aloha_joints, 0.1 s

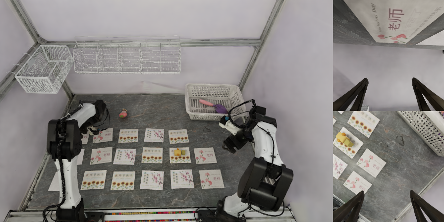R joints -23 89 74 -67 -17 -62, 299 -376 142, 25 22 -94, 64 -76 -1, 91. L joints -3 130 102 -72 -61 75, 415 432 100, -4 88 -48, -100 -7 -5, 91. Camera -109 -56 883, 63 -2 -78, -2 -100 1
[-0.050, 2.272, 1.782, -1.255, -1.065, 1.308, 0.99, -0.406, 1.549, 1.287, -1.164, -0.298, -1.087, 0.99]

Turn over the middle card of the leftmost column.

[-0.086, 2.229, 1.712, -1.287, -1.023, 0.785, 1.00, -0.406, 1.549, 1.287, -1.164, -0.298, -1.087, 1.00]
